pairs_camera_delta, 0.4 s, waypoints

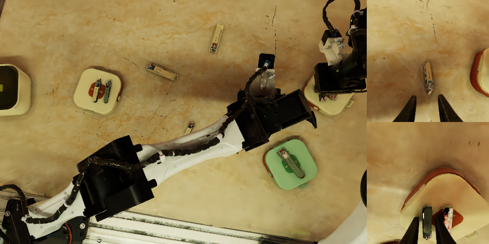R 349 -85 751, -1 19 98, 100 -5 2, 21. L 194 -75 737, 28 -47 84, 96 13 -25, 28. Camera 767, 0 -18 -98

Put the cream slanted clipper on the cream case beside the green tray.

R: position x=+0 y=-6 z=-34 rotation rx=+0.4 ry=+0.5 rz=-0.2 grip=-3 | L: position x=+16 y=-15 z=+31 rotation rx=-0.5 ry=-0.3 rz=+0.2 grip=+1
